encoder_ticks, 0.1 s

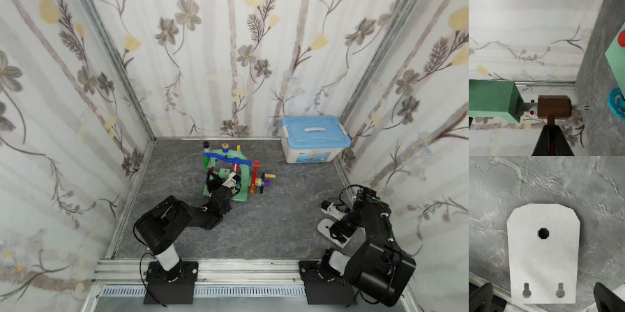R joints -31 67 41 -63 -1 -73, 145 -389 70, 3 1 -100, 65 -76 1, 95. L joints -45 97 33 58 -67 84, 357 167 175, 93 37 -3, -3 -2 -100, 6. Camera -126 60 897, 63 0 -78, 0 -100 0
1690,2811,2518,1327,2034,1219,95,1538,3152,2422,2711,1286,3000,6

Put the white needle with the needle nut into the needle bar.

1690,2811,2518,1327,2034,1219,95,1540,3136,2422,2701,1294,2994,0
